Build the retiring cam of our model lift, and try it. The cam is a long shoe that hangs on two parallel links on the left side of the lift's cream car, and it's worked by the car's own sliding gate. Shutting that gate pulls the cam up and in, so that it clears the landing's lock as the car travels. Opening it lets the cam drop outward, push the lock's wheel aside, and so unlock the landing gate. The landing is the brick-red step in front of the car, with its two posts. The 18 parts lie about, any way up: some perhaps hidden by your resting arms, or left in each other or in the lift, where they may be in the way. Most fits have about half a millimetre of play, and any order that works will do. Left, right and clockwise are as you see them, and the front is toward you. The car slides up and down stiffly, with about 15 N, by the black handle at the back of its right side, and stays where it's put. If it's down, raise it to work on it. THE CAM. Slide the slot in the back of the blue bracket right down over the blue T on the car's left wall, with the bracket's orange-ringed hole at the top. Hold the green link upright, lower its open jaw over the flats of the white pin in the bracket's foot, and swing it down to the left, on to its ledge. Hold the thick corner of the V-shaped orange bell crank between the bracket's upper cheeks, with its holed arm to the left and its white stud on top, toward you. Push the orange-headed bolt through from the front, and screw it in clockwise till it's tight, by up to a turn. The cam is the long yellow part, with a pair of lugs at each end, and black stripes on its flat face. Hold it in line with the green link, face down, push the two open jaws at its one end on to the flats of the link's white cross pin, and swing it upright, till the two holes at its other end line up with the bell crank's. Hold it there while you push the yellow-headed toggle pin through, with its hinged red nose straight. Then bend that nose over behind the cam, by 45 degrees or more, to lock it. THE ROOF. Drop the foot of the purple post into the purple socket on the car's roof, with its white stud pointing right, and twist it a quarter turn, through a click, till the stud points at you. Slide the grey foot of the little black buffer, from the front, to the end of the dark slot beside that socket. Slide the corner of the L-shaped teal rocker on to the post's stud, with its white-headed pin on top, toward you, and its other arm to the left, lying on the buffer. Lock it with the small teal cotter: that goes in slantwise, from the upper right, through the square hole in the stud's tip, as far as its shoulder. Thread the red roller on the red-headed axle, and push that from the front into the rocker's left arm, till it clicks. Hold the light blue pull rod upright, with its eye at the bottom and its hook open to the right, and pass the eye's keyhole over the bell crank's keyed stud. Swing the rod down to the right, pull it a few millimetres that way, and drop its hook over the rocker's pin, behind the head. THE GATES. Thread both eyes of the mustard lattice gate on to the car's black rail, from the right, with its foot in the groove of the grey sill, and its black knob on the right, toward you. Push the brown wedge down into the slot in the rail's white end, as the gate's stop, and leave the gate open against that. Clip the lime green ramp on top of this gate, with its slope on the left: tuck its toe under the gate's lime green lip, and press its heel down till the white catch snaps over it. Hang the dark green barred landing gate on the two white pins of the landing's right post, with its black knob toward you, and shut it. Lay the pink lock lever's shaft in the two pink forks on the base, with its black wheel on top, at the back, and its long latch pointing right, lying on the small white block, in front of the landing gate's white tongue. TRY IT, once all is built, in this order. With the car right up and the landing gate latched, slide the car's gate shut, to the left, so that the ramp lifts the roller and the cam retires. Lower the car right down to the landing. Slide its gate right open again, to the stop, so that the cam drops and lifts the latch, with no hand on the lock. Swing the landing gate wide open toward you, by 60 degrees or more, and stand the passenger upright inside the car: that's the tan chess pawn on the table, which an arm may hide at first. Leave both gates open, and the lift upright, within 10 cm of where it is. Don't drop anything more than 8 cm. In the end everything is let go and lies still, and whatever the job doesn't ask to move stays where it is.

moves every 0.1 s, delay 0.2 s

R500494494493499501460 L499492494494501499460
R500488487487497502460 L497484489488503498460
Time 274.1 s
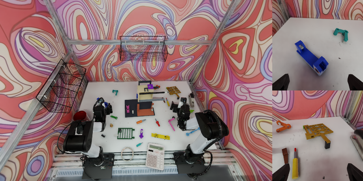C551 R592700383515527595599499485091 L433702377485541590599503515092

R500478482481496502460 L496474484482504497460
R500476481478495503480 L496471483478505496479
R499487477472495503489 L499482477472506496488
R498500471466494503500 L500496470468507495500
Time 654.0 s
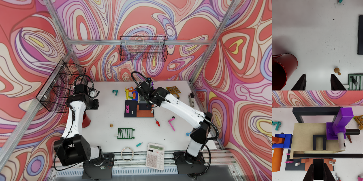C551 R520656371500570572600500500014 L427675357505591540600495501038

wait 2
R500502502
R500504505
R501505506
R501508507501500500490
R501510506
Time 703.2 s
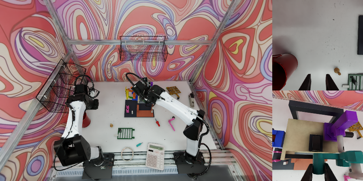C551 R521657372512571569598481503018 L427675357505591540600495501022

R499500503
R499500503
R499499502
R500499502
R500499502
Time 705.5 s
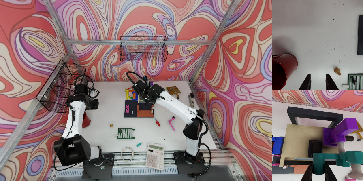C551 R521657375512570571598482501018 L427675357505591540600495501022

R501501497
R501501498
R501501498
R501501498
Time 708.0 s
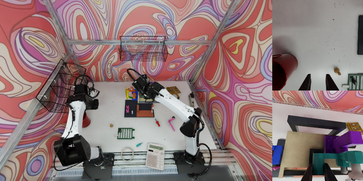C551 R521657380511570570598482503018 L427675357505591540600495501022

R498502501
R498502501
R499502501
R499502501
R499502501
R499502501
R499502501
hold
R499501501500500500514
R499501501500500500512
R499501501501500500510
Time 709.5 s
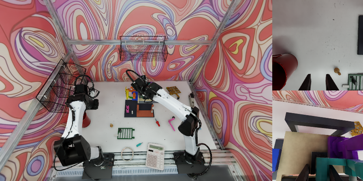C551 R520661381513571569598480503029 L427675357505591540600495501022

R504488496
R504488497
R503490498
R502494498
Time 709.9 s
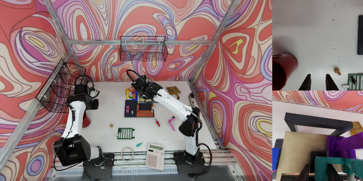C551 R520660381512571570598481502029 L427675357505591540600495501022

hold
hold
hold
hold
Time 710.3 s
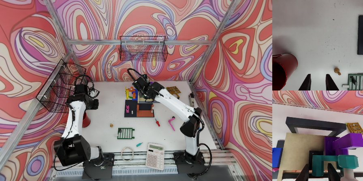C551 R521658380511570571598482502029 L427675357505591540600495501022

R498495492
R497488485
R496481480
R497476479
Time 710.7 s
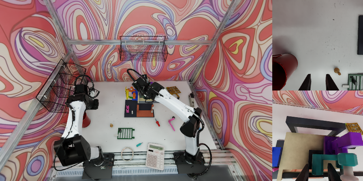C551 R520657379512570571598480503029 L427675357505591540600495501022

R501484486
R504496492498503500500
R504504498497503499500
R503504500498503500500
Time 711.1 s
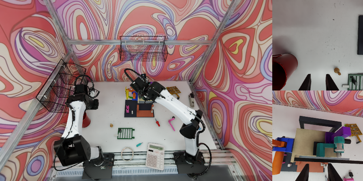C551 R519650373510569572598481504029 L427675357505591540600495501022

R501503502
R500504502
R499504503
R499505503
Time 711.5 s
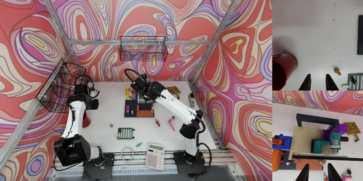C551 R520650373511569571598481503029 L427675357505591540600495501022

R499507503
R499507502
R499505501
R499502500
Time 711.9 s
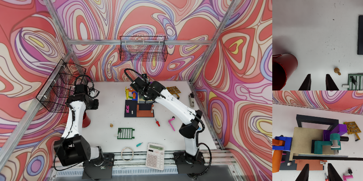C551 R519650373511570571598482502029 L427675357505591540600495501022

hold
hold
R499505494498495498505
R497511488497490496505
R496516481495485495500
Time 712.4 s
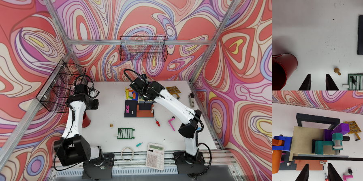C551 R519651373512570570598481502030 L427675357505591540600495501022

R493509476496481496500
R489500472497477499500
R487499470496475500500
R487504469495474499500
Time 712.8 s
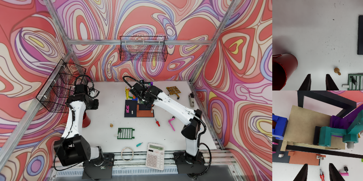C551 R520662368511575565594471517033 L427675357505591540600495501022

R486509469494473497500
R485513468494473496500
R485513467493472497500
R486513467493472497500
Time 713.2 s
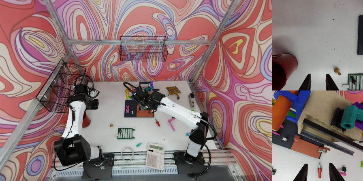C551 R518668359503579561586467539033 L427675357505591540600495501022

R486511467493472497500
R486511467493472497500
R486512466493472497500
R487514465493472497500
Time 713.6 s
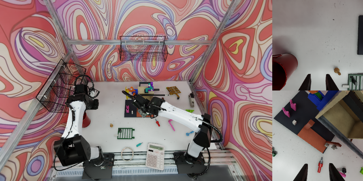C551 R515675350496585553571466561033 L427675357505591540600495501022

R487514465493472497500
R487513465492472497500
R487513465492472497500
R488514464492472497500
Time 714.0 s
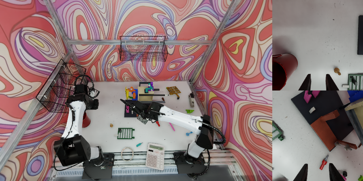C551 R513683340492590543552467579033 L427675357505591540600495501022

R489516463491472497500
R489517463491472497500
R489517464491472497500
R489519463491472496500
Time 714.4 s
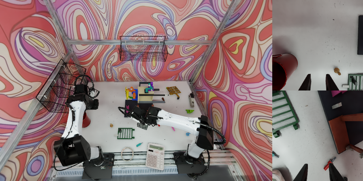C551 R511689332490593534533471590033 L427675357505591540600495501022

R490521463490471495500
R490525462489472494500
R492529462489472493500
R493530461489472492500
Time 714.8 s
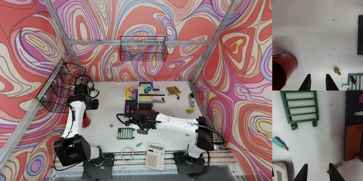C551 R509695323488596524506477597033 L427675357505591540600495501022

R493529462489472492500
R495520471491479495500
R496518473491481495500
R497515474491482496500
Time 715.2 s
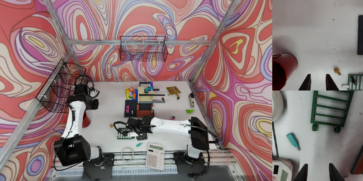C551 R507704314493599514482485597033 L427675357505591540600495501022

R497516473491482496500
R498513476492485497500
R498510479493487497500
R499508481493488498500
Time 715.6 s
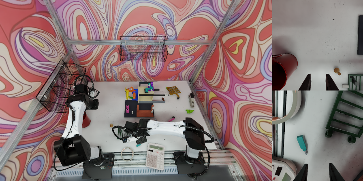C551 R506708309496600508469491595033 L427675357505591540600495501022

R499509481493489498500
R498507482493489498500
R498507482493490498500
R498507482493490498500
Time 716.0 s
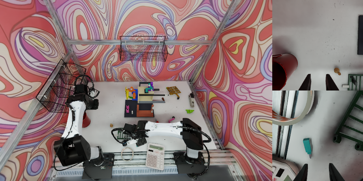C551 R506710307497600506462494592033 L427675357505591540600495501022

R497504483494491499500
R497501485494493500500
R497499487495494500500
R498499489495495501500
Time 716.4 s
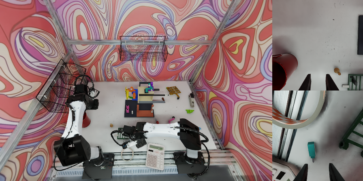C551 R505712305499600504457496590033 L427675357505591540600495501022

R498499489495495500500
R499499489495496500500
R499499490495496500500
R500499491496497500500
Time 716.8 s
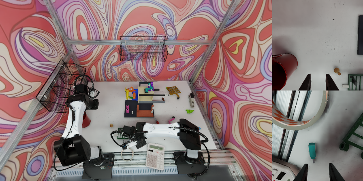C551 R505712304499600503456497590033 L427675357505591540600495501022

R500499494497498500500
R501500496
hold
hold
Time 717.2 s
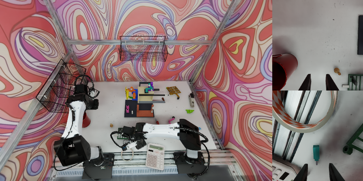C551 R505712302499600499454500589033 L427675357505591540600495501022

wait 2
R501508501
R501514501500499500500
R501516501
R502519500
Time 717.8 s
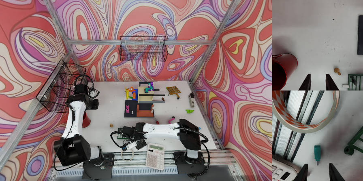C551 R504713302498600499453500588033 L427675357505591540600495501022

R502519500
R502517501
R502516501500500501500
R502515501
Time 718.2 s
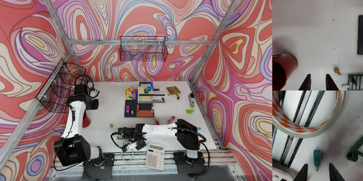C551 R505717302499600499452500588033 L427675357505591540600495501022

R502515501
R501514501
R501512501
R502510501
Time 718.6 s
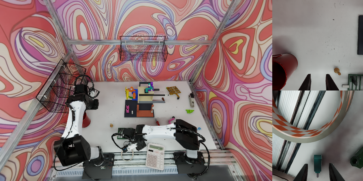C551 R505719302498600499452500588033 L427675357505591540600495501022

R503507501
R503507501
R504506501
R504506501
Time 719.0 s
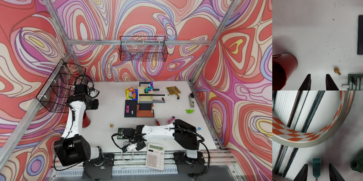C551 R504721302497600499452499588033 L427675357505591540600495501022

R504505500
R502504501
hold
hold
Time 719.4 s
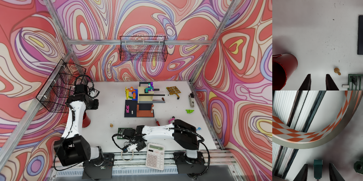C551 R505722302498600499452500588033 L427675357505591540600495501022

hold
hold
hold
R501500500500500500467
R501500500500500500467
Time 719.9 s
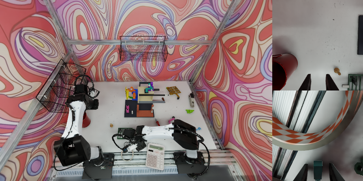C551 R505722302498600499452500588033 L427675357505591540600495501022

R500499500500500500487
R500499500500500500489
R500499500500500500489
R500499500500500500489
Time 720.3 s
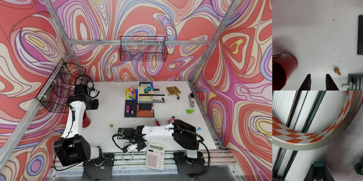C551 R505722302498600499452500588012 L427675357505591540600495501022

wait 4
R500487500
R500475500
R499466506502503503490
R494459512504507508490
R493455519506512513490
R492454525508516516490
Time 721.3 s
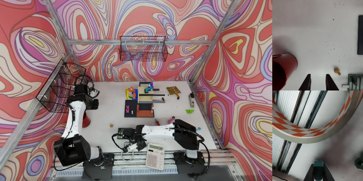C551 R506718302499600498453501588012 L427675357505591540600495501022

R493453530509520518490
R495455531510521519490
R499456531510522519490
R500456531510523519490
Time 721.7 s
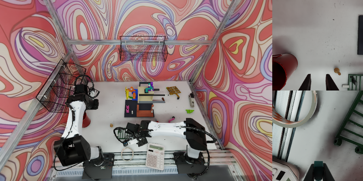C551 R505707308486599505467490594012 L427675357505591540600495501022

R501455531510524520490
R502454531509524521490
R505454529509524522490
R506454528509524523490
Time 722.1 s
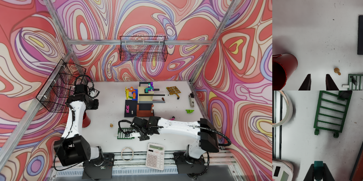C551 R507696316473595516488480597012 L427675357505591540600495501022

R509454525508524524490
R510453524508523524490
R511453523508523525490
R511452523508523525490
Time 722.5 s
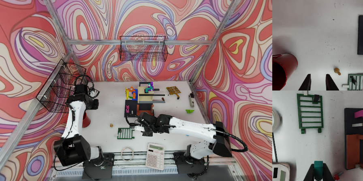C551 R512686321461588528512475596012 L427675357505591540600495501022

R510452523508524525490
R509451524508524526490
R508451526509524526490
R508450528509524526490
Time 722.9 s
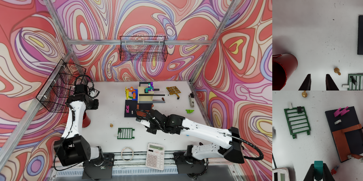C551 R516676326452578540534475590012 L427675357505591540600495501022

R507448530509524526490
R508447531510525527490
R509447532510525528490
R510445532510525528490
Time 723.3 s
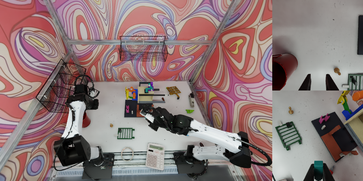C551 R519666332449567554555478580012 L427675357505591540600495501022

R511446532510524529490
R512446532510524529490
R513445531510524530490
R515446531510524530490
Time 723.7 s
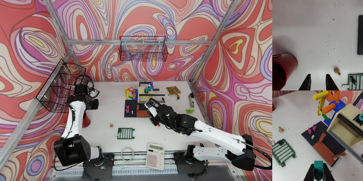C551 R521658338450556566571484568012 L427675357505591540600495501022

R516448530510524531490
R518448530510524531490
R519451529510523532490
R520453529510523532490
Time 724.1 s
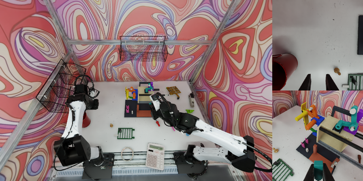C551 R524649347455542579586498550012 L427675357505591540600495501022

R521457528510523532490
R521460528510522532490
R521466529510522532490
R521471529510522531490
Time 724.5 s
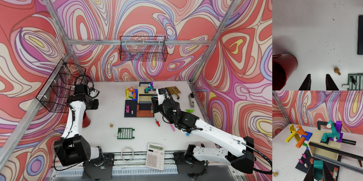C551 R529642355463528589593516534012 L427675357505591540600495501022

R521475528510521531490
R522477527510521532490
R525479527511521533490
R526482526511521533490
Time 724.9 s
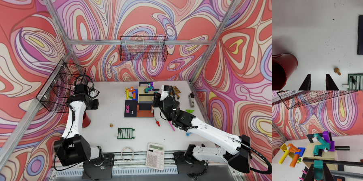C551 R533641364475519595593534517012 L427675357505591540600495501022

R526485523511519532490
R524485519512517530490
R521483514511514526490
R518483511511512522490
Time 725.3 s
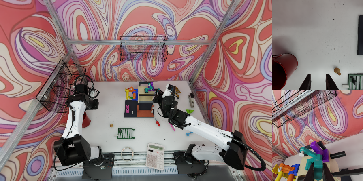C551 R539644372489511599585552504012 L427675357505591540600495501022

R515484509510510520490
R513486508509509517490
R509488506507507514490
R507489505507506511490
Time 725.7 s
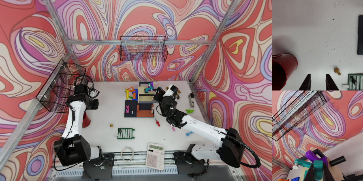C551 R541644375496505600578562500012 L427675357505591540600495501022

R505490505506505509490
R504491506506504508490
R504491505505504508490
R505488503505504508490
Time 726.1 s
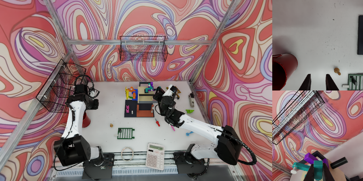C551 R541645377497504600576565500012 L427675357505591540600495501022

R506486501505504507490
R507485500506504507490
R507484500506504507490
R507485500506504507490
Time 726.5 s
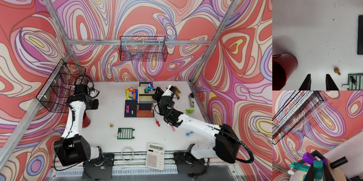C551 R540646377497504600576565499012 L427675357505591540600495501022

R506488500504503506490
R504491500503502504490
R502494500502501503490
R501496500
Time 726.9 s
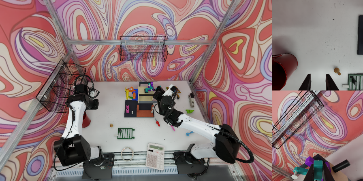C551 R541644377500501600573568500012 L427675357505591540600495501022

R500498500
hold
hold
hold
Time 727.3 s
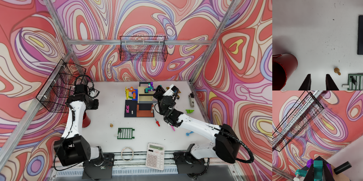C551 R542642377501499600571570500012 L427675357505591540600495501022

R498502502
R496504504
R494506505
R493507506500501500490
R493506506
R493504505
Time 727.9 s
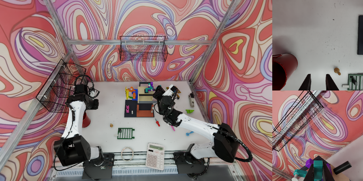C551 R541645379501500600572569499012 L427675357505591540600495501022

R495500504
R496497502
R497495501
R497495501
